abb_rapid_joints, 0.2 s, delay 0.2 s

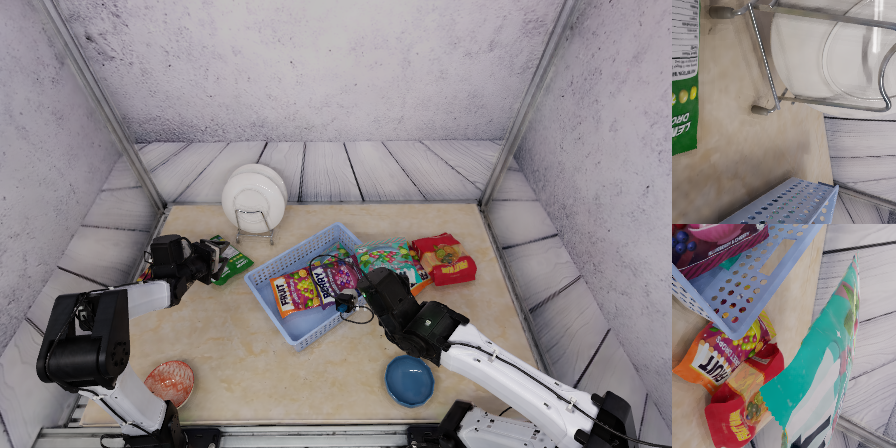R joints 46 61 51 -36 37 -64, 273 -168 230, 82 -3 -57, 57 8 81, 9. L joints 5 98 46 20 30 -75, 448 259 122, 78 -43 -46, 41 -21 89, 45. Camera -134 -54 893, 66 0 -75, -1 -100 -1
T_ROB_R: MoveAbsJ [46.0,61.3,51.2,-36.3,36.9,-63.7], vmax, fine, tool0;
T_ROB_R: g_MoveTo 9.1;
T_ROB_L: MoveAbsJ [4.8,98.1,46.1,20.3,29.5,-74.6], vmax, fine, tool0;
T_ROB_L: g_MoveTo 45.2;

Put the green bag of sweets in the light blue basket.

T_ROB_R: MoveAbsJ [49.2,71.9,59.2,-29.9,27.6,-70.1], vmax, fine, tool0;
T_ROB_R: g_MoveTo 0.0;
T_ROB_L: MoveAbsJ [12.9,98.6,43.6,20.3,35.2,-69.6], vmax, fine, tool0;
T_ROB_L: g_MoveTo 45.9;
